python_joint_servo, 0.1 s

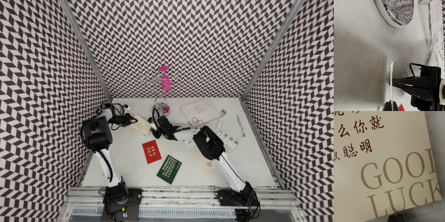R joints 47 143 99 7 -10 -8, 413 184 13, 40 70 -60, 87 -50 0, 0. L joints 17 126 91 -51 58 15, 443 292 82, 28 -80 -53, -13 -58 80, 1. Camera -99 52 871, 63 3 -78, 2 -100 -2
right.servo_j([0.815, 2.489, 1.732, 0.114, -0.180, -0.144])
right.gripper.move(0.000)
left.servo_j([0.291, 2.192, 1.586, -0.895, 1.013, 0.258])
left.gripper.move(0.001)

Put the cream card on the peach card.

right.servo_j([0.807, 2.392, 1.698, 0.046, -0.191, -0.152])
left.servo_j([0.297, 2.169, 1.634, -0.977, 1.052, 0.269])
left.gripper.move(0.000)
